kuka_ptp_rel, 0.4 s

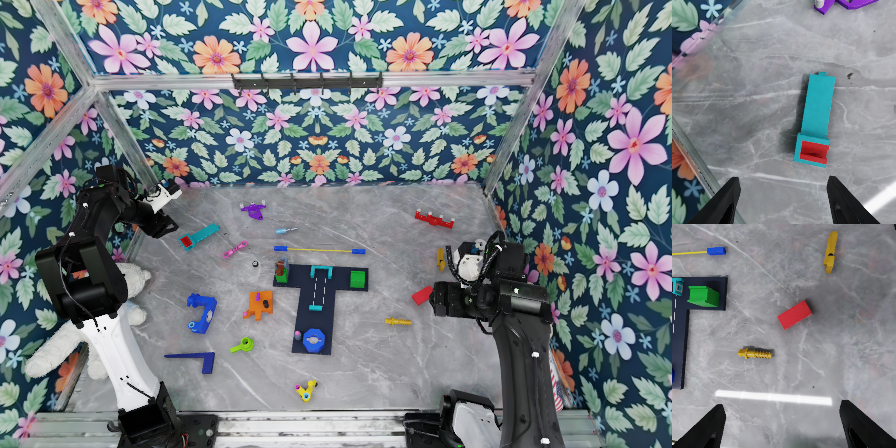R joints -13 55 55 -64 -17 -8, 222 -307 184, 45 19 -87, 2 -98 -20, 82. L joints 20 126 110 -50 22 58, 511 422 114, 47 -21 -86, -64 -75 -16, 63. Camera -119 -67 883, 62 1 -78, 0 -100 -1

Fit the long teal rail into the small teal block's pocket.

R: PTP_REL {A1 -0.14, A2 0.01, A3 0.10, A4 -0.18, A5 -0.10, A6 0.05}
R: GRIP(82.2)
L: PTP_REL {A1 1.46, A2 4.82, A3 3.60, A4 -4.30, A5 2.86, A6 5.72}
L: GRIP(62.2)
